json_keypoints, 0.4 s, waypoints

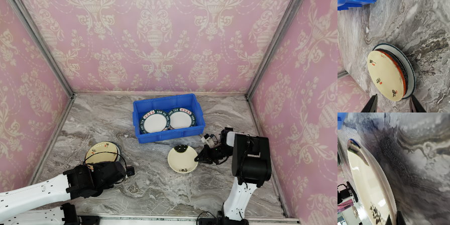R 285 -214 28, -2 76 -65, -5 -65 -76, 5. L 194 173 128, 65 9 -76, -74 -14 -65, 40. Camera -107 -91 886, 62 2 -78, 2 -100 -1
{"right": {"points": [287.2, -305.8, 105.6, 285.5, -206.3, 37.4, 284.2, -222.3, 18.6]}, "left": {"points": [116.0, 161.6, 218.2, 171.6, 168.5, 107.9, 216.2, 176.6, 147.1]}}

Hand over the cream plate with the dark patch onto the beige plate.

{"right": {"points": [296.6, -281.7, 182.6, 292.7, -183.6, 112.9, 292.9, -196.4, 97.6]}, "left": {"points": [97.0, 119.5, 236.0, 162.1, 121.2, 130.7, 204.3, 121.6, 174.4]}}
